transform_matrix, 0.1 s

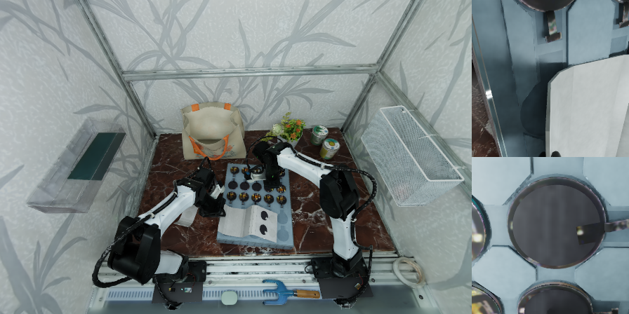R 326 -75 76, -2 -1 -100, 99 -12 -2, 7. L 195 137 87, -10 -48 -87, -15 -86 49, 1. Camera -106 65 881, 60 1 -80, -2 -100 -3
right matrix: 0.119 0.993 -0.017 0.326 0.993 -0.120 -0.011 -0.075 -0.013 -0.016 -1.000 0.076; gripper: 0.007
left matrix: 0.983 -0.154 -0.095 0.195 -0.181 -0.857 -0.483 0.137 -0.007 0.492 -0.870 0.087; gripper: 0.001

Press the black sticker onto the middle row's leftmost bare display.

right matrix: 0.119 0.993 -0.016 0.326 0.993 -0.120 -0.011 -0.074 -0.013 -0.014 -1.000 0.083; gripper: 0.006
left gripper: 0.000
